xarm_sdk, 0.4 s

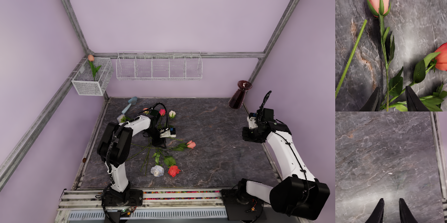R 260 -362 173, 40 -8 -91, -18 -98 1, 24. L 273 93 70, -16 -49 -86, -98 -1 19, 36. Camera -154 86 866, 66 -2 -75, -1 -100 1
right.set_servo_cartesian([260.0, -361.8, 173.0, 179.5, -24.1, -10.3])
right.set_gripper_position(221)
left.set_servo_cartesian([272.8, 92.8, 70.0, 167.4, -28.7, -83.1])
left.set_gripper_position(327)

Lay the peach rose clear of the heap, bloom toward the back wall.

right.set_gripper_position(222)
left.set_servo_cartesian([273.4, 94.5, 42.8, 167.0, -28.6, -82.8])
left.set_gripper_position(319)
